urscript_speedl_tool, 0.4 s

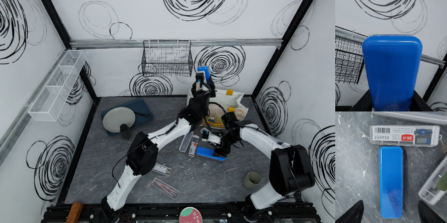R 248 812 422, -32 94 8, 28 2 96, 77. L 175 516 634, 18 -21 96, 93 -29 -24, 50. Camera 892, 0 77 64, 100 0 0

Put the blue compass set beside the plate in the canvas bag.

speedl(in_tool([0.000, 0.000, 0.000, 0.00, 0.00, 0.00]), a=5) # right
rq_move(45) # right
speedl(in_tool([-0.248, 0.070, 0.036, -0.78, -0.36, -0.03]), a=5) # left
rq_move(233) # left
